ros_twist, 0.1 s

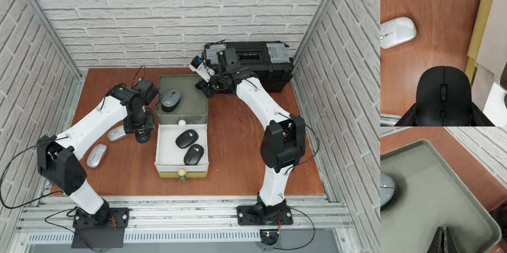R 455 -71 222, 43 62 -65, 84 -55 3, 0. L 292 152 165, 16 5 -99, 15 -99 -3, 58. Camera -141 -39 908, 51 1 -86, -1 -100 -2

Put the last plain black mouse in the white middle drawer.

right_twist: {linear: {x: 0.000, y: 0.000, z: 0.000}, angular: {x: 0.00, y: 0.00, z: 0.05}}
right_gripper: {position: 0.000}
left_twist: {linear: {x: -0.122, y: -0.182, z: 0.032}, angular: {x: 0.02, y: 0.04, z: 0.28}}
left_gripper: {position: 0.054}
